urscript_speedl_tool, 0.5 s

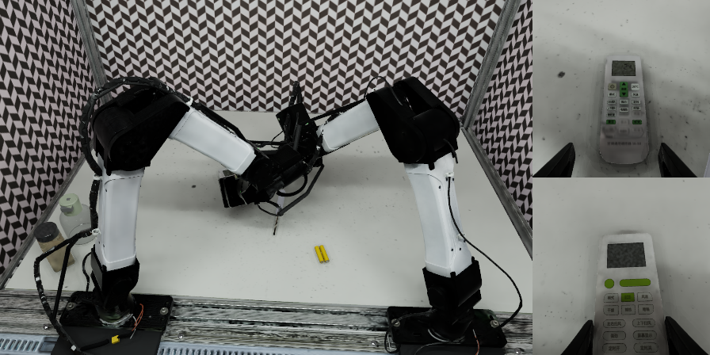R 85 658 841, -2 68 73, 100 -2 4, 55. L -62 651 708, -29 65 70, 93 2 37, 69. Camera 707, 0 66 75, 100 0 0

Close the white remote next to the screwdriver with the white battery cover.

speedl(in_tool([0.000, 0.000, 0.000, 0.00, 0.01, 0.00]), a=5) # right
rq_move(121) # right
speedl(in_tool([0.000, 0.000, 0.000, 0.00, 0.00, 0.00]), a=5) # left
rq_move(64) # left
